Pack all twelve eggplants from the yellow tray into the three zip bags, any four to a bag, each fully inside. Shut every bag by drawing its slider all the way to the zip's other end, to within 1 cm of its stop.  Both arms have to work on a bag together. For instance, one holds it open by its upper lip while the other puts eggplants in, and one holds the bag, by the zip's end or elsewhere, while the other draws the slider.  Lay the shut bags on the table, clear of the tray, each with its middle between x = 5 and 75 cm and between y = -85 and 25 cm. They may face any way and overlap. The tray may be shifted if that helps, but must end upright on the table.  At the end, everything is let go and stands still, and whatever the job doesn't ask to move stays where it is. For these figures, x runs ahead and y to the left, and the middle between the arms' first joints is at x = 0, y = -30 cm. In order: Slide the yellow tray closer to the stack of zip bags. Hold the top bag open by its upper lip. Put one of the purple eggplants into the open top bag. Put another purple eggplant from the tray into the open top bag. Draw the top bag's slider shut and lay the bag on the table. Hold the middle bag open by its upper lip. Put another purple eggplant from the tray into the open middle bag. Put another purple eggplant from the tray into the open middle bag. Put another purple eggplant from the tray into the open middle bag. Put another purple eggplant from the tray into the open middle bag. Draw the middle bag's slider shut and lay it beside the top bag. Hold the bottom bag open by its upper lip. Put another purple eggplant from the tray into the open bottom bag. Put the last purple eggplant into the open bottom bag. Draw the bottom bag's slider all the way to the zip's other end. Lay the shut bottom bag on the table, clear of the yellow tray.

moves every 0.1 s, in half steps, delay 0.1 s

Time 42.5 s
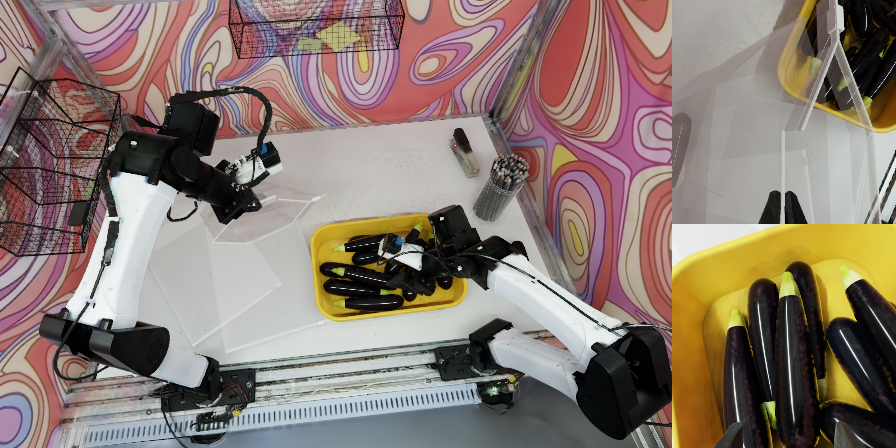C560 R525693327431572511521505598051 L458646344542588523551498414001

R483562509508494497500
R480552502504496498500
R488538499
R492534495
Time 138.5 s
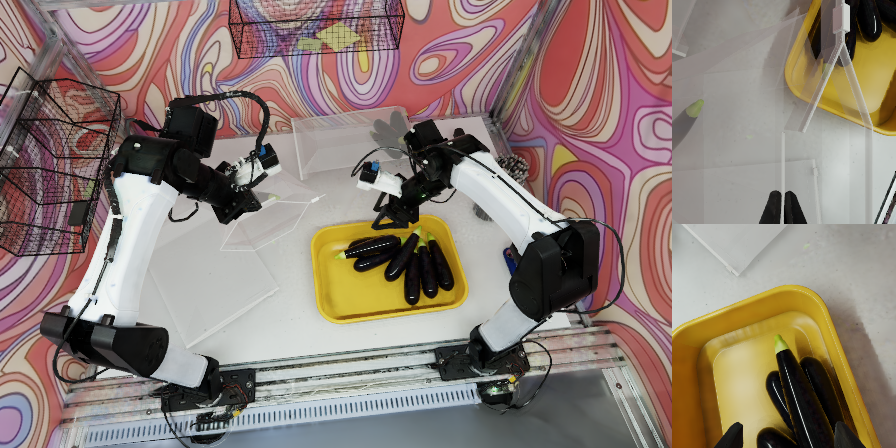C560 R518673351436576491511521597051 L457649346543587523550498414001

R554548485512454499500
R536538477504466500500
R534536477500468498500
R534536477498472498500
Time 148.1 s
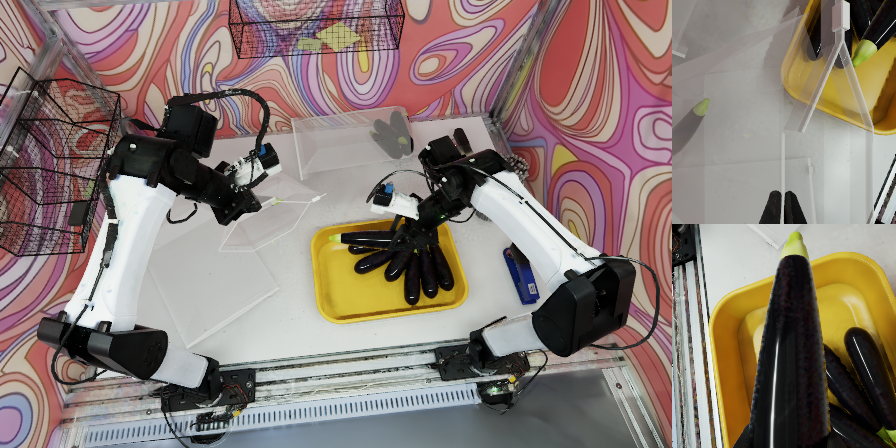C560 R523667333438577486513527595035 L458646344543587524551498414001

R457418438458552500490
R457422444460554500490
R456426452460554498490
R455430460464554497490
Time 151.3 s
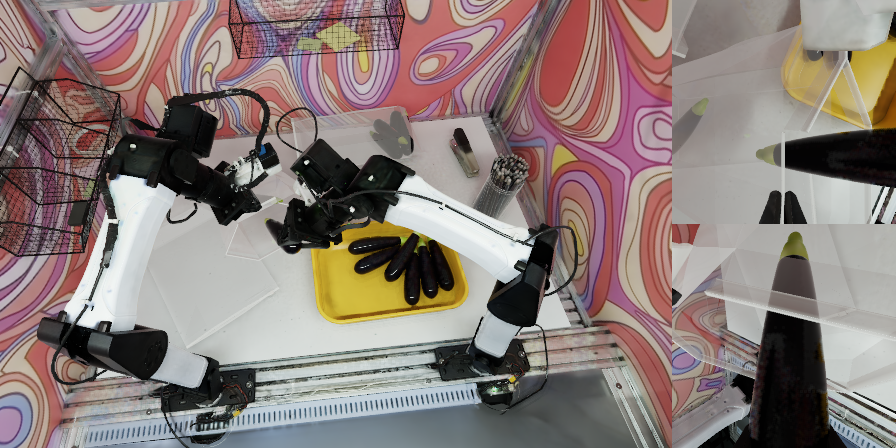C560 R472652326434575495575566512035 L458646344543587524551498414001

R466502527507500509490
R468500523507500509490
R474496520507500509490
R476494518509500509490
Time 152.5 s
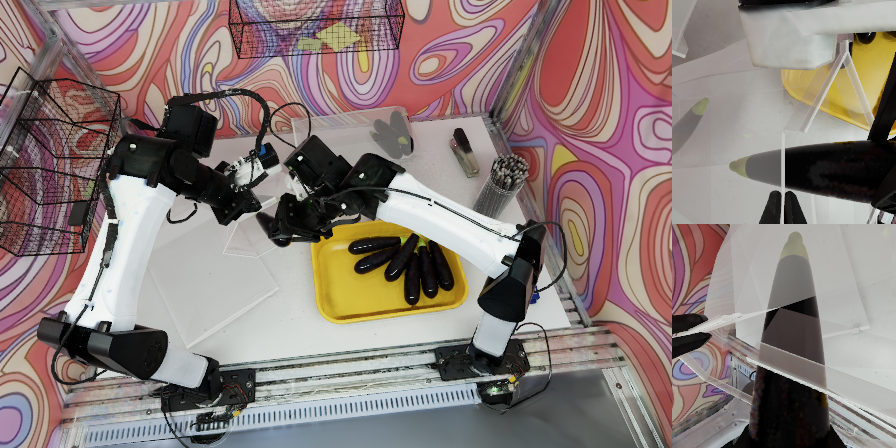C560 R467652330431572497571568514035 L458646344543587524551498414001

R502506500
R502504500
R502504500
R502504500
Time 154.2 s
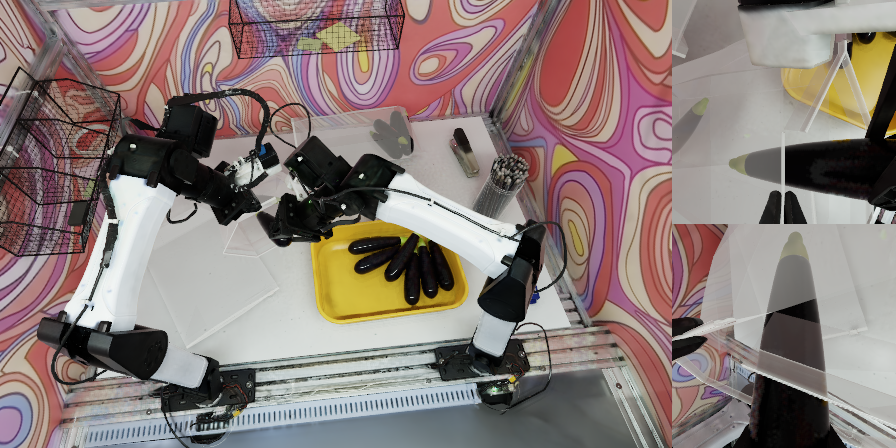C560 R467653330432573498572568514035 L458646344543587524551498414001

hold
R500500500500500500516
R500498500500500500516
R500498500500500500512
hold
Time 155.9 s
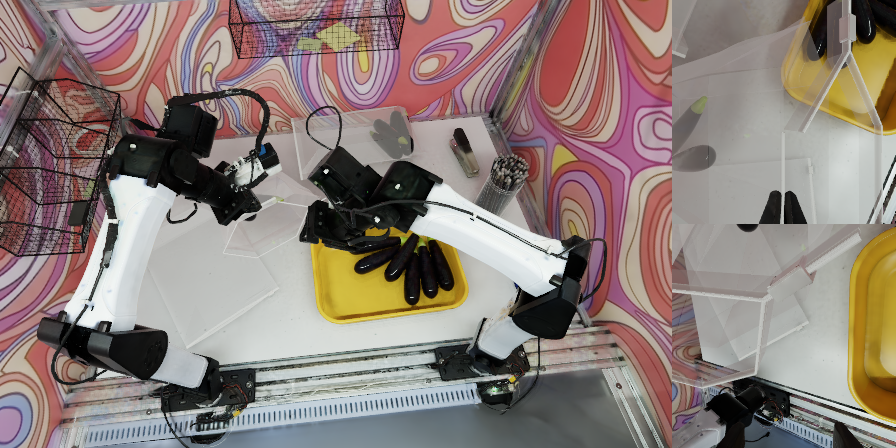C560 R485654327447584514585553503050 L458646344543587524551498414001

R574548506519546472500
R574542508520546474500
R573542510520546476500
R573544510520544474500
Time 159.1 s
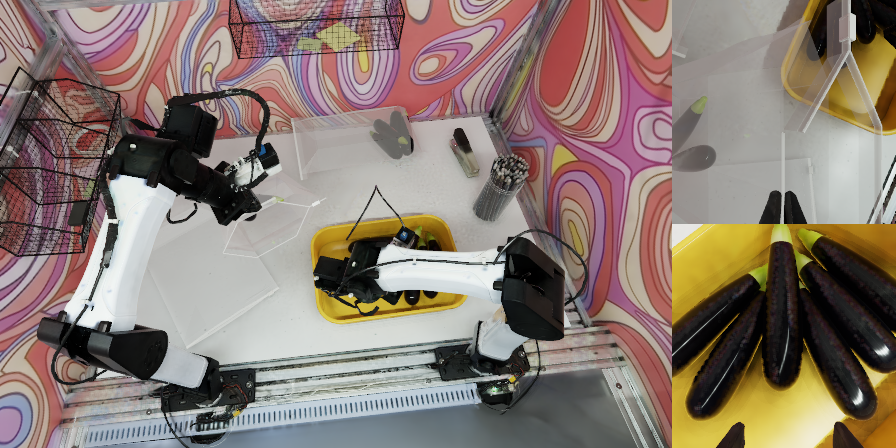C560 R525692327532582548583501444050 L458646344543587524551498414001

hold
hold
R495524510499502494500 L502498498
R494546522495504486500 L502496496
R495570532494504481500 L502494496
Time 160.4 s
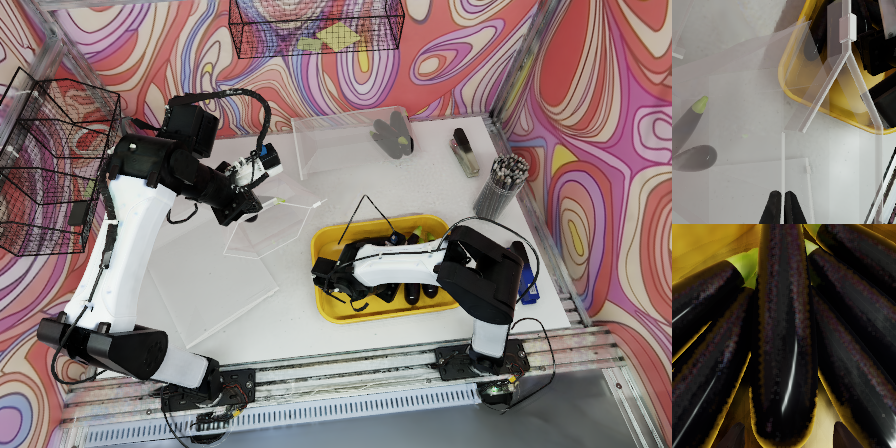C560 R527709333545578544580488441050 L458646343543587523550498414001

R505520514 L500490498
R505520514 L500490498
R505520514 L500494498
R507520515 L500496498
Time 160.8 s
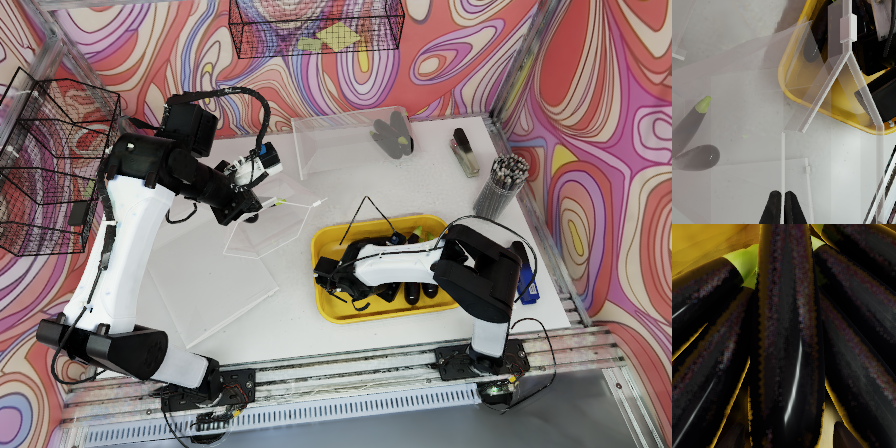C560 R529711334545578544580487441050 L458645343543587524550498414001

R505518514500500500500
R501512512
R499508510
R499504508
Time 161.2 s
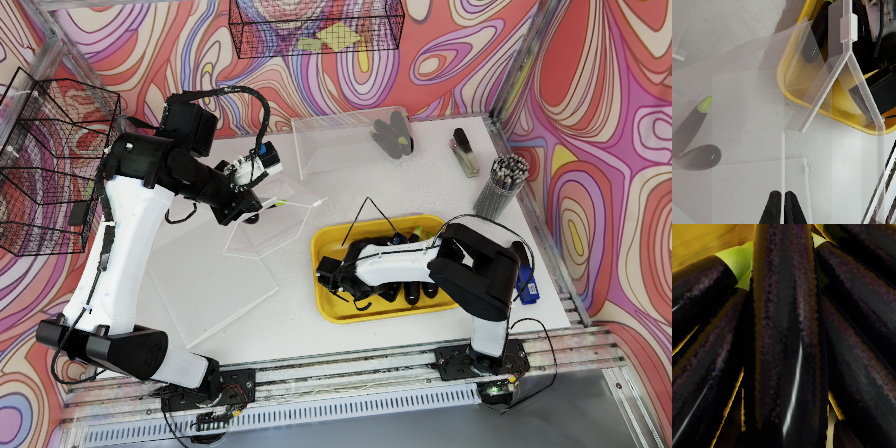C560 R530714335545578544580487441050 L459644343543587524551498414001

R499504508
R499504508
R499502508
R499502506
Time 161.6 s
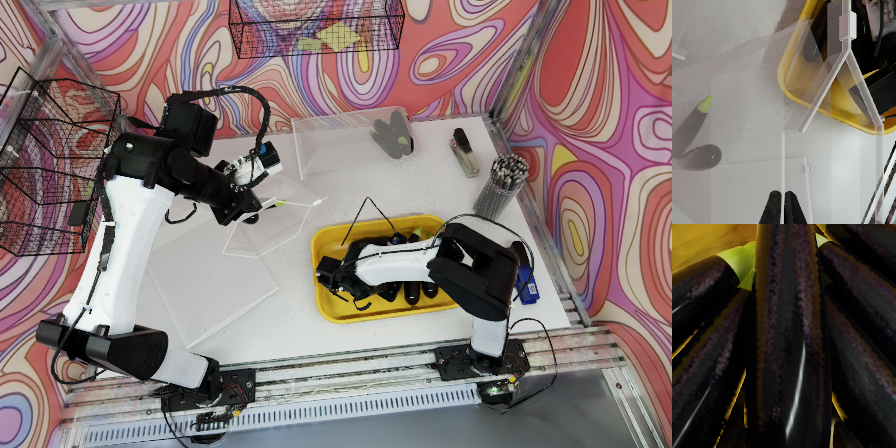C560 R529714335545578544580487441050 L458644343543587524551498414001

R500502504
hold
hold
hold
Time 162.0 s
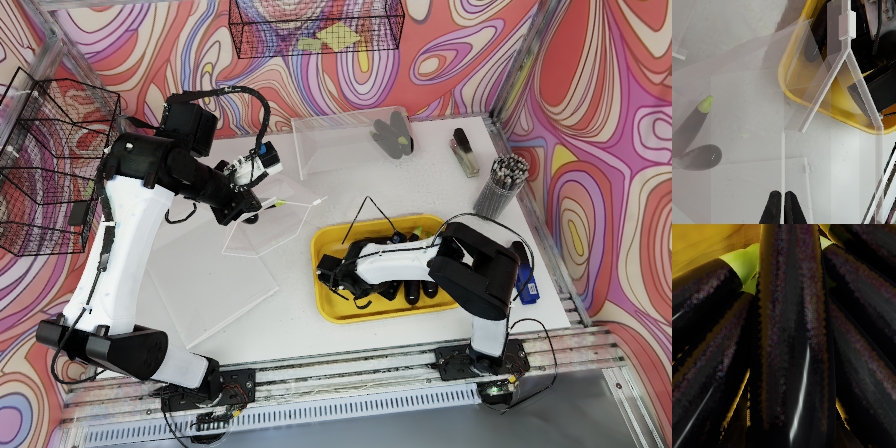C560 R529714336545578544580487441050 L458644343543587524551498414001

hold
hold
R500500500498500500470
R500502498498500500470
R500500498500500500484
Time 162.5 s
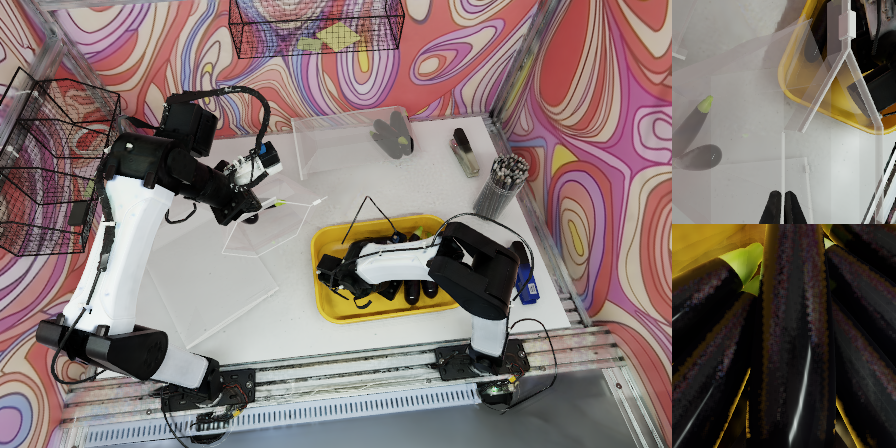C560 R529714336545578544580487441034 L458644343543587524551498414001

R498500498500500500489
R500498498500500500489
R500500498500500500489
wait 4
R507474495496500498490
R513450491492498495490
R507418487490492503490
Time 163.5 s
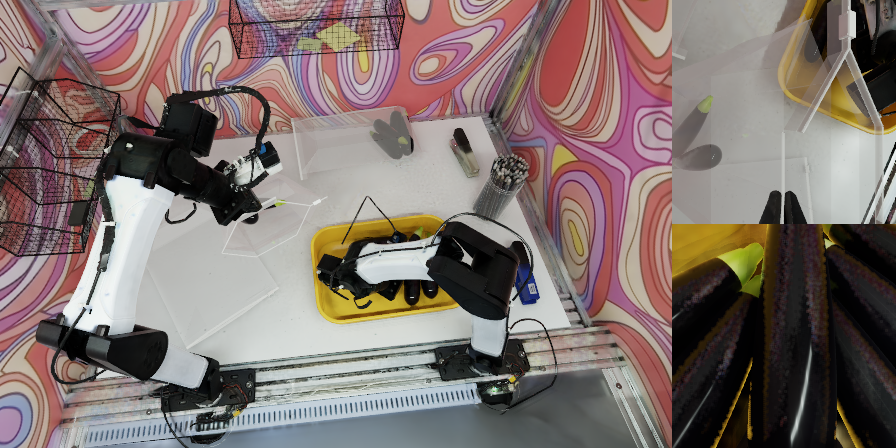C560 R530714336546578544580486442032 L458644343543587524551498414001

R498390482489488515490
R490374471487482529490
R487374461487478537490
R482380448485474539490
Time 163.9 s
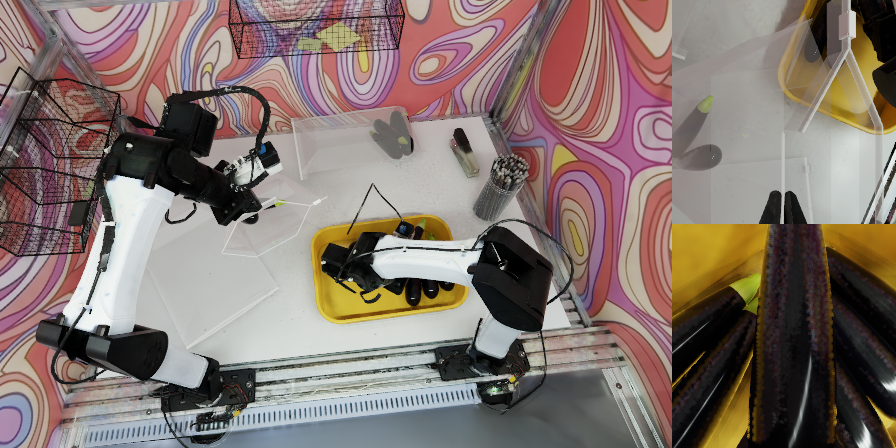C560 R530699334537582544584491446032 L458644343543587524551498414001

R475386442483470539490
R461388436482468541490
R456390434484468541490
R448390433484466541490
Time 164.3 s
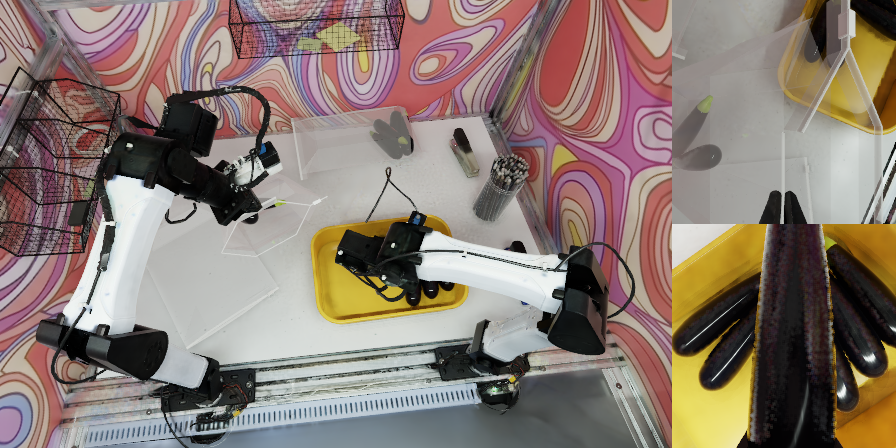C560 R527681327514589543590507457032 L458644343543587524551498414001

R444390433484466541490
R436390434482464541490
R432390432482462541490
R426390431482460541490
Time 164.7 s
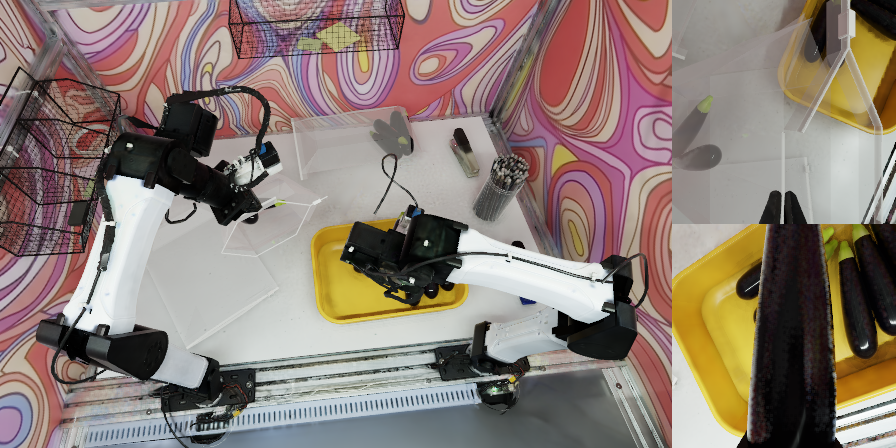C560 R518665318490592537593522471032 L458644343543587524551498414001

R422390431482460541490
R414396432481460538490
R409402434481458536490
R403406435481458536490
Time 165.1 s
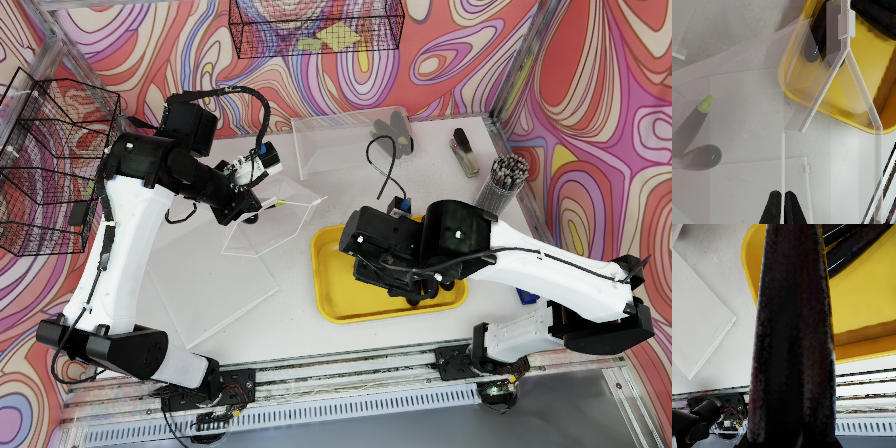C560 R507648310468591527591537484032 L458644343543587524551498414001

R399404435481458536490
R387406442480458540490
R376408447482456543490
R384444470484460541490
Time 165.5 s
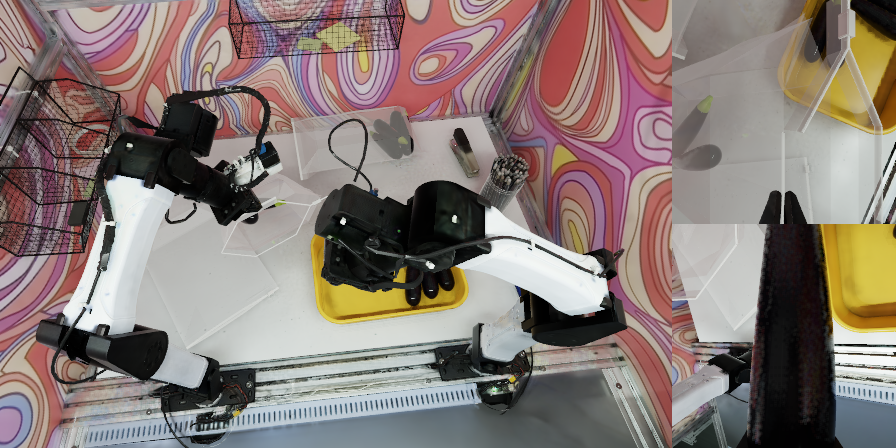C560 R492636303451586513586550496032 L458644343543587524551498414001

R395474489489464539490
R422486497493474532490
R436502515498482528490
R446516525500486524490
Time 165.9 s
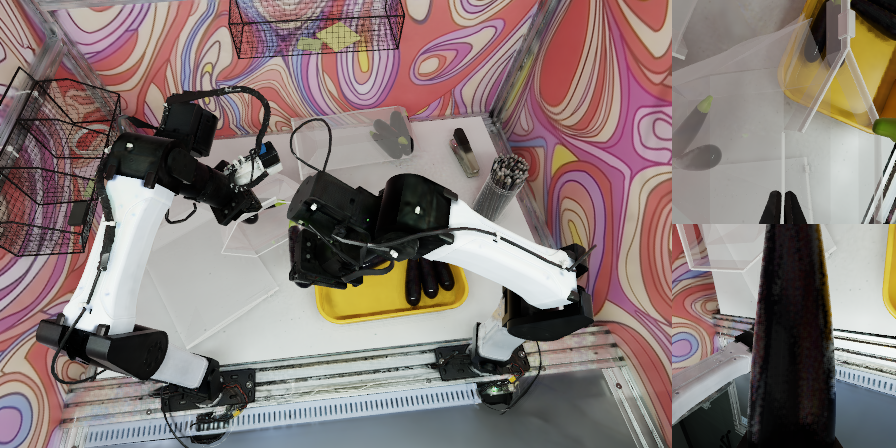C560 R480636302443582501582557502032 L458644343543587524551498414001

R453534534500488520490
R457518550502492522490
R455502558504492524490
R455494558504490524490
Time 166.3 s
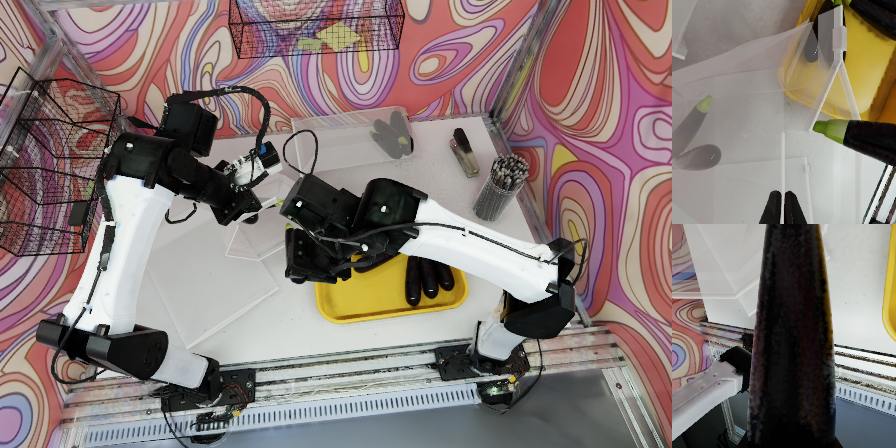C560 R477648309445584499583555501032 L458644343543587524551498414001

R456492540504490520490
R459498533503488516490
R461494529503490516490
R463488529502490518490
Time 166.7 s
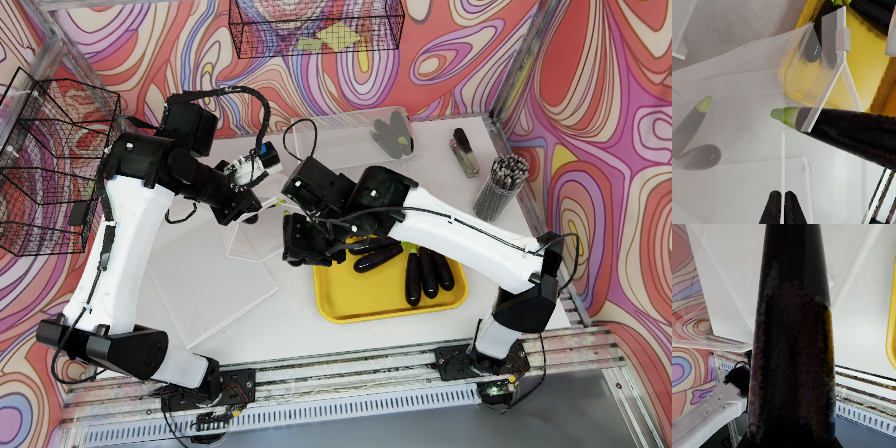C560 R475651317444583500583556501032 L458644343543587524551498414001

R465484531502492518490
R466478525504492518490
R466476519504492518490
R464470517504492520490
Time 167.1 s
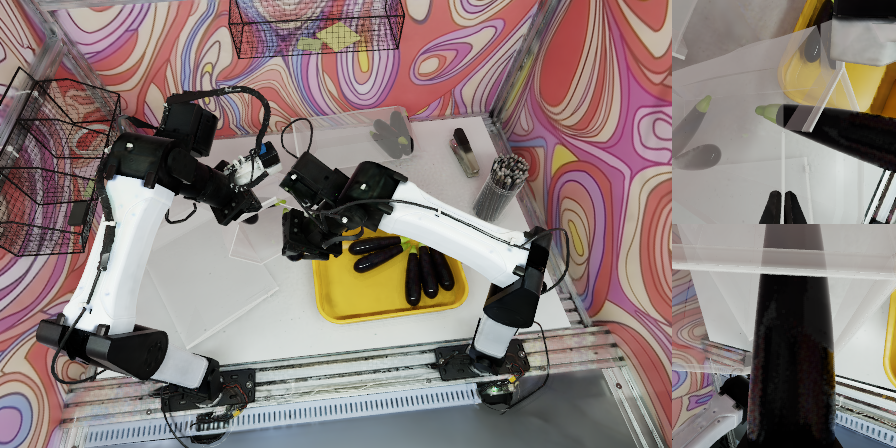C560 R474655322445584499584555500032 L458644343543587524551498414001

R466466519504492522490
R466466521504492522490
R466466519506492521490
R467466513506492521490
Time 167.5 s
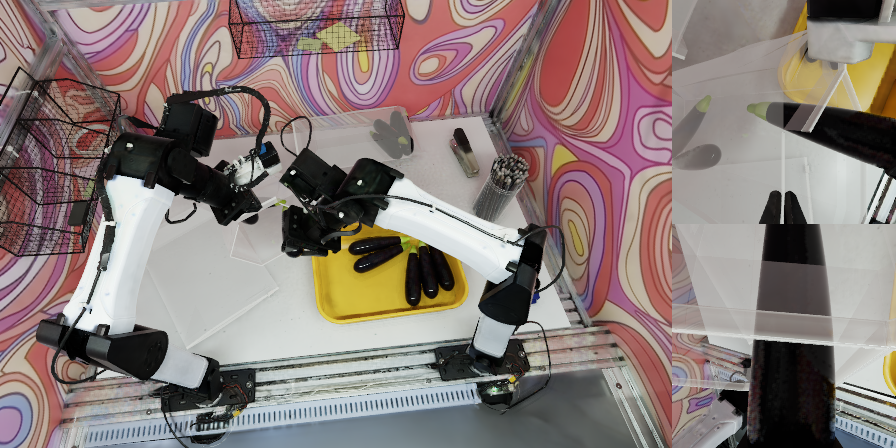C560 R473656324445583498583555500032 L458644343543587524551498414001

R467464507506492521490
R470462503504492520490
R472462504504492520490
R472462504504492520490
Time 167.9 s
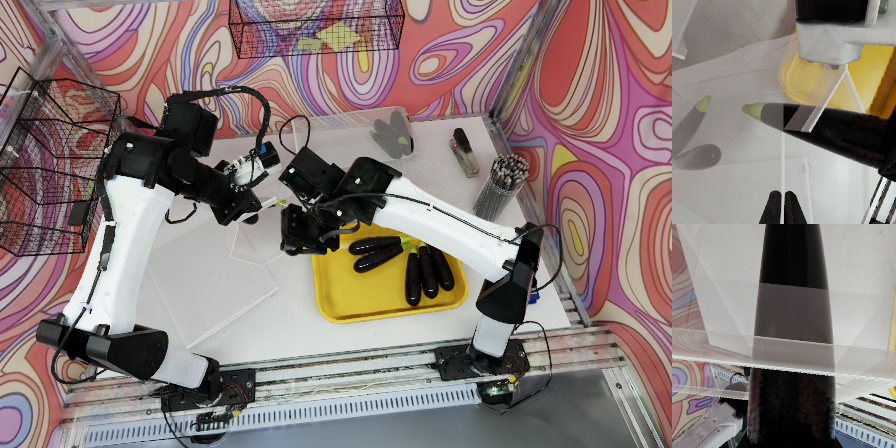C560 R473656325445583498583556501032 L458644343543587524551498414001

R472462504504494518490
R474468504505494516490
R482478502503496512490
R490492499501498506490
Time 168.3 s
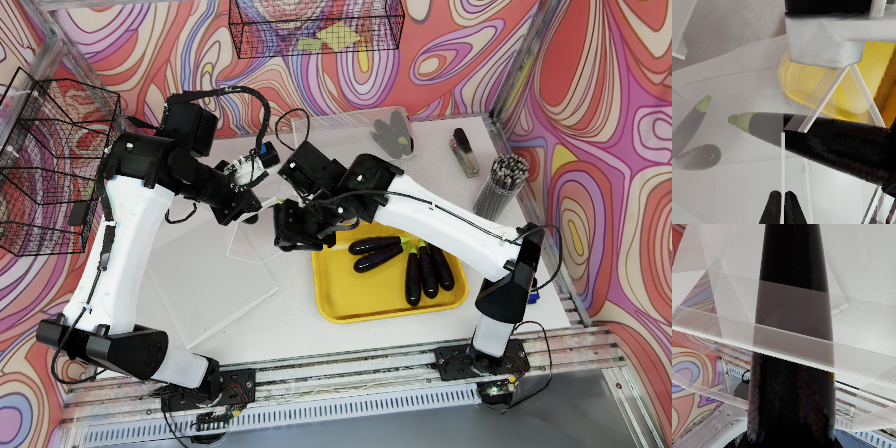C560 R470652326439579498579561503032 L458644343543587524551498414001

hold
hold
hold
R502504498
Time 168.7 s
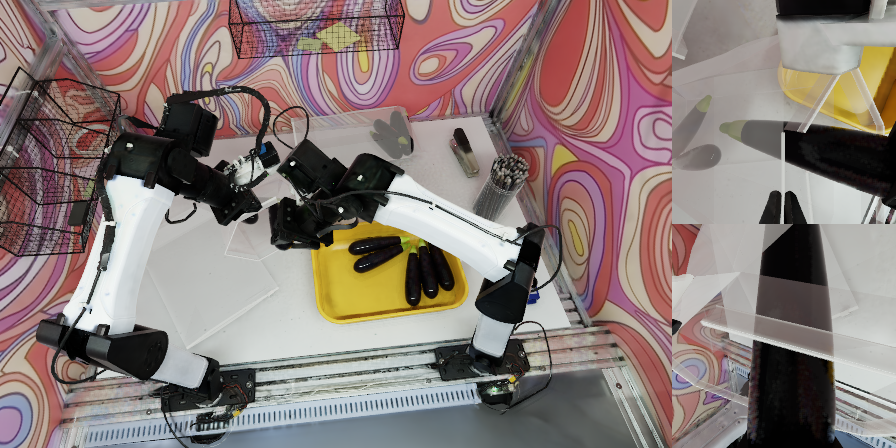C560 R469651326437578498578563504032 L458644343543587524551498414001

R504502498
R504504500
R504502500
R504502500
R502502498
R502504500
R502502500
R504502500
hold
R502502500
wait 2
R502502500500500498520
R502502500500500500520
R502502500500500500513
hold
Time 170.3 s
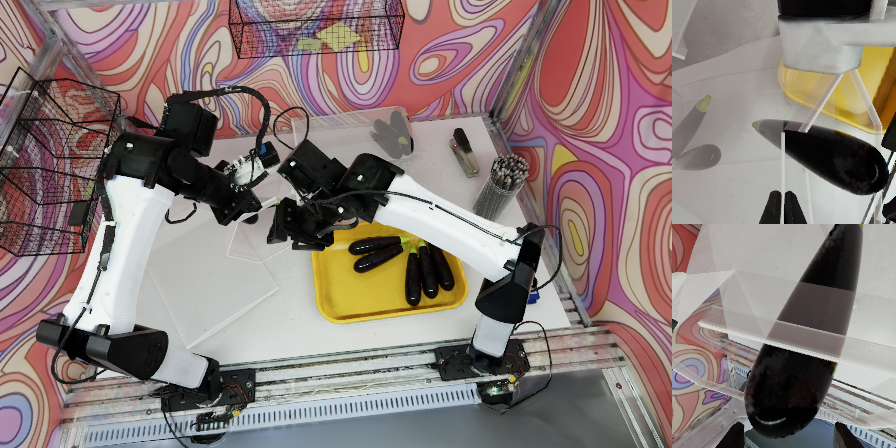C560 R469651326438578498578562504050 L458644343543587524551498414001

hold
hold
R523484486500502496500
R547472472501504490500
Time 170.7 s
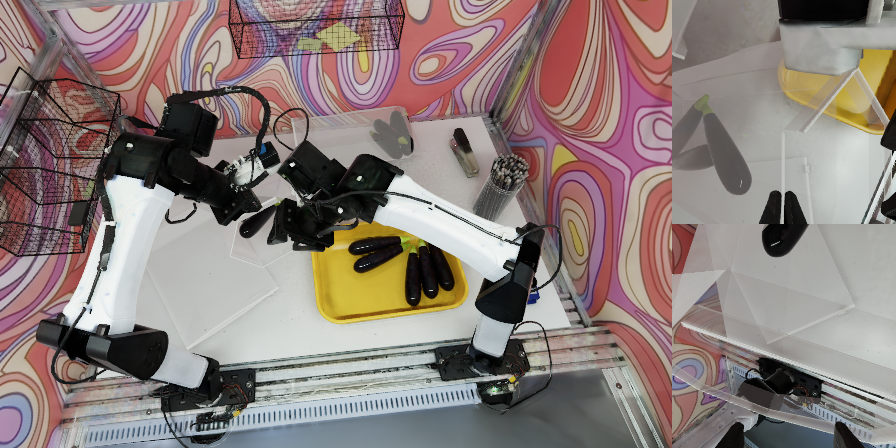C560 R469652325438579498578562504050 L458644343543587524551498414001

R549468472499504490500
R567460470505506488500
R577458465511508485500
R565466470511506487500
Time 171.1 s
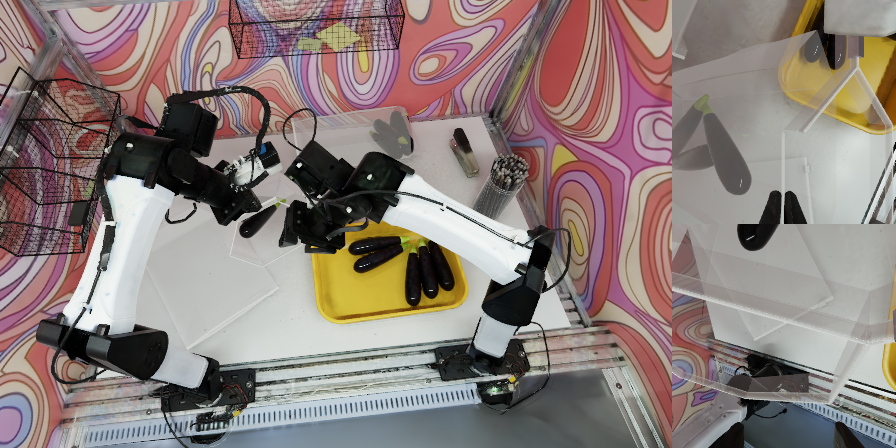C560 R476650323444583499583556502050 L458644343543587524551498414001

R570492476514508481500
R575524489514510473500
R565534492510510473500
R567540494510510473500
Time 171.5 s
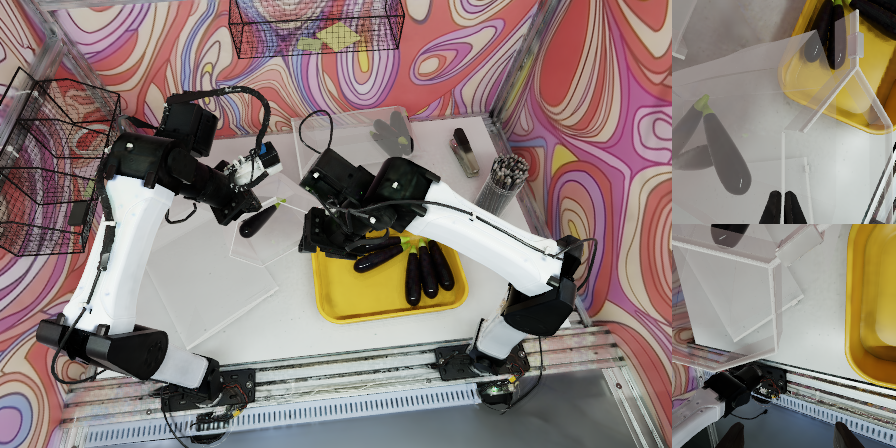C560 R486650320452587506587548503050 L458644343543587524551498414001

R569540496512510473500
R567540496512510475500
R569540496514510473500
R568544498514512473500
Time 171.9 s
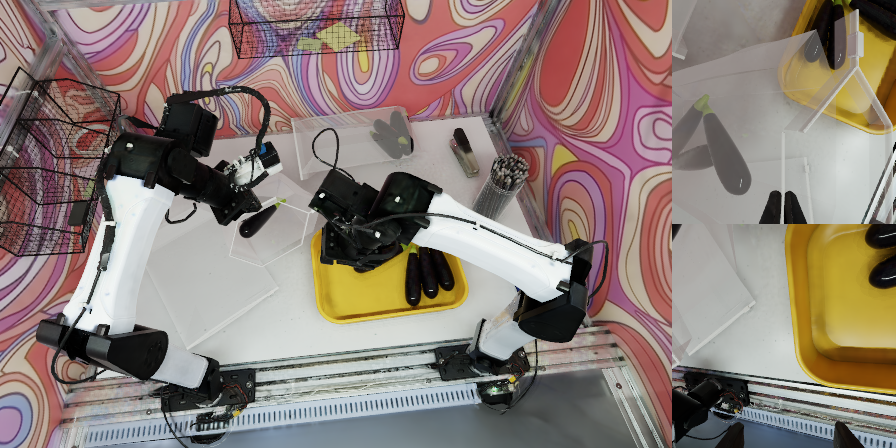C560 R495658319465593512594535502050 L458644343543587524551498414001

R564542498514512475500
R566542500514512473500
R568544502515512471500
R564540502514510475500
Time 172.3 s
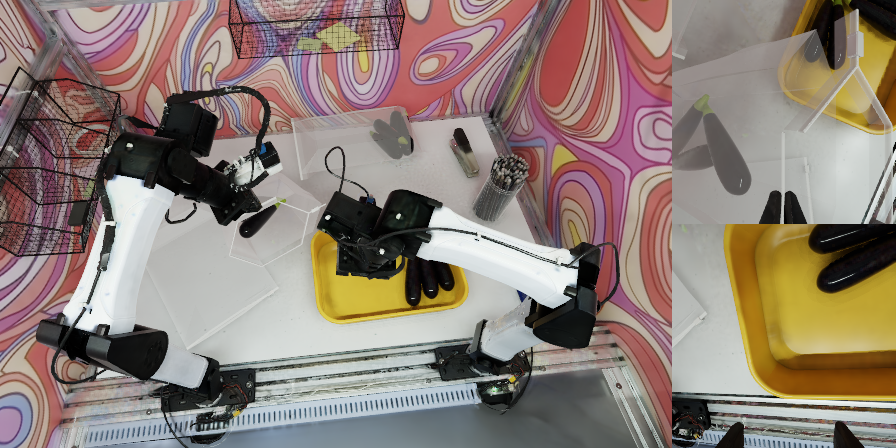C560 R505667319479596518598521499050 L458644343543587524551498414001

R568542500514510473500
R570542498517510471500
R564538500514510475500
R566540500514512473500
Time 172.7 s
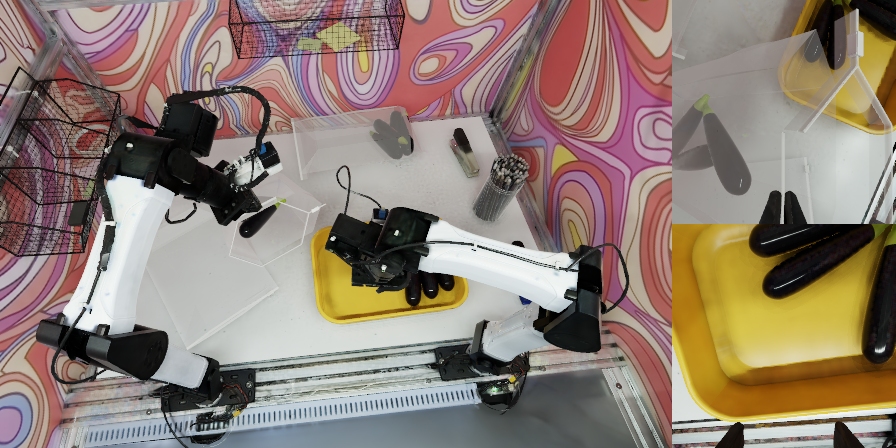C560 R515676318495597523600506496050 L458644343543587524551498414001

R566538502516512473500
R564534500516510475500
R548520502514508481500
R540512503511506485500
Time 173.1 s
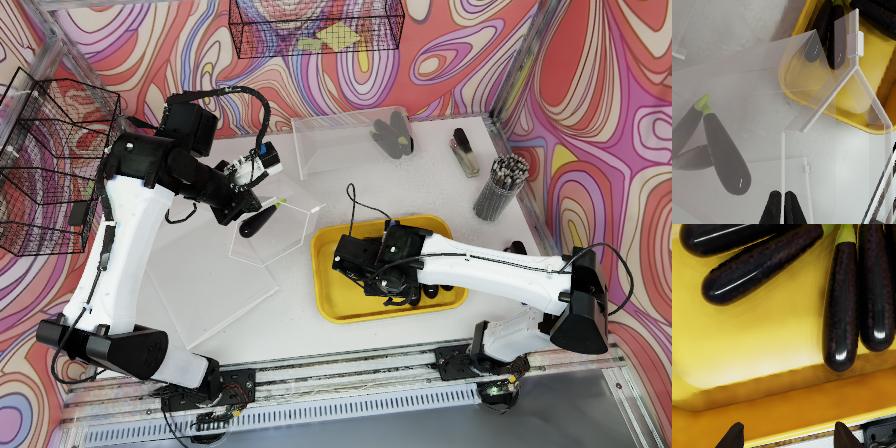C560 R524684317509596527599493492050 L458644343543587524551498414001

R536510503511506487500
R538512499509504485500
R534508499509504487500
R530504499509504489500
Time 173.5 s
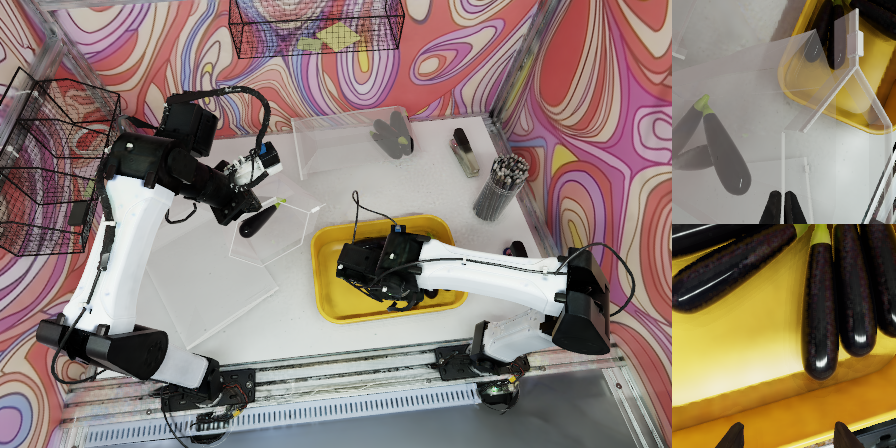C560 R528687317515595529599487489050 L458644343543587524551498414001

R528504498509504491500
R528502498507502491500
R526502500507502491500
R526502500507502491500
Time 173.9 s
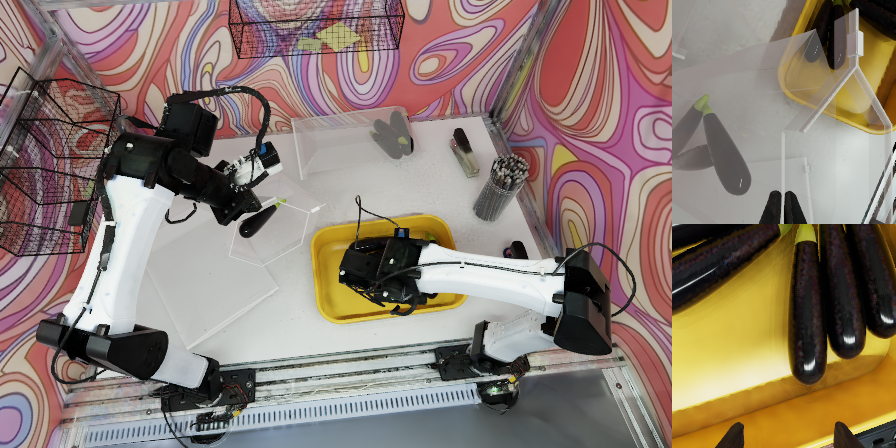C560 R531689317519594530598484488050 L458644343543587524551498414001

R522500500507502491500
R518496500507502493500
R514492501507502495500
R514492501507500495500
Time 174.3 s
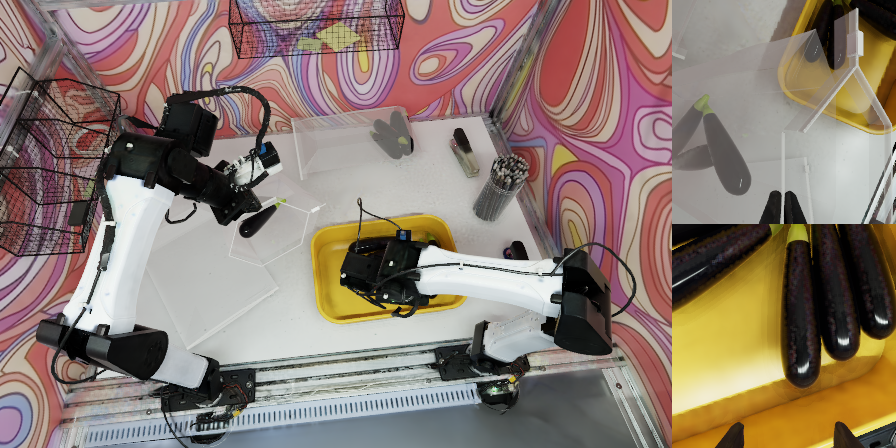C560 R532691317521593531598483487050 L458644343543587524551498414001

R514492501505500494500
R514492501505500494500
R514494499505500494500
R512494499
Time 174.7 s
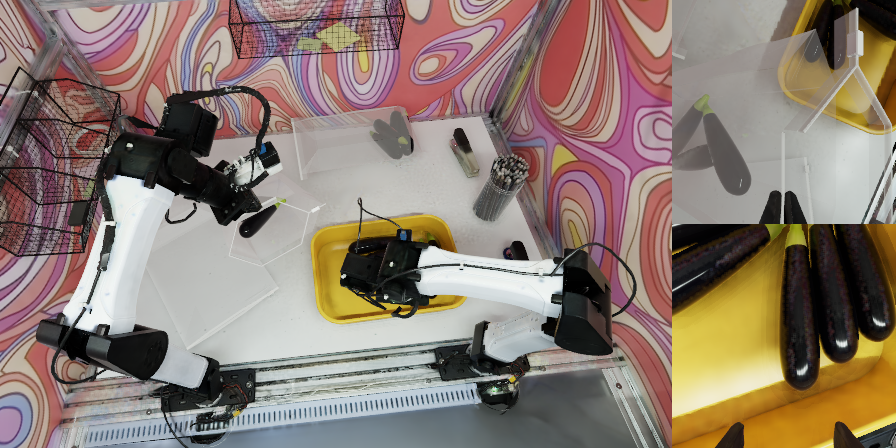C560 R532690317521592532598482487050 L458644343543587524551498414001

R510496499
R506498499
hold
hold
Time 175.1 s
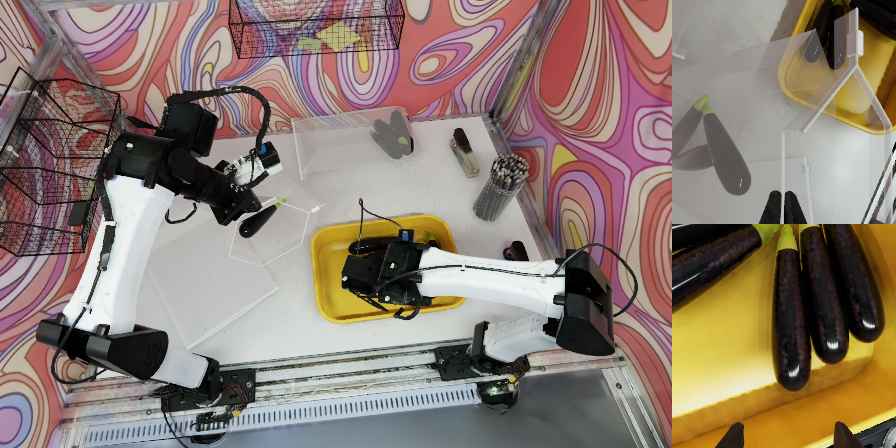C560 R534690317523591533597480486050 L458644343543587524551498414001

hold
hold
R497526512500496504500 L500498500
R496550524499492508500 L500496498
R503574532499492506500 L500494498
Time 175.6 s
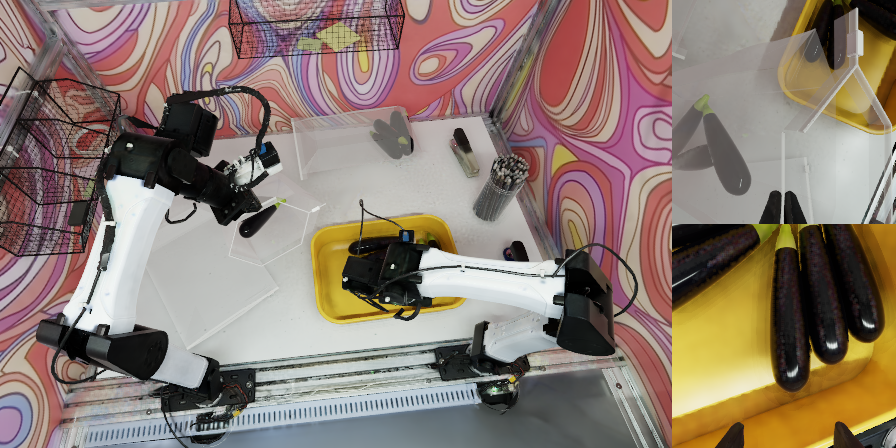C560 R535691317523591533597480487050 L458644343543587524551498414001

R501574538499492508500 L500492498
R491556531501492508500 L500494498
R488548527501492508500 L500496498
R488544523501494508500 L500500496
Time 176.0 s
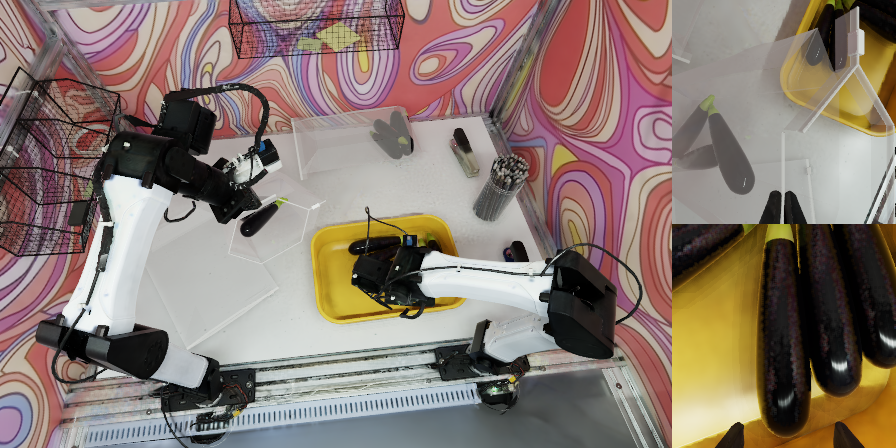C560 R538702320523592532597480488050 L458643343543587525551500414001

R494544522500496504500 L500500496
R492534517 L499500494
R491530515 L499500494
R495528514 L499500494
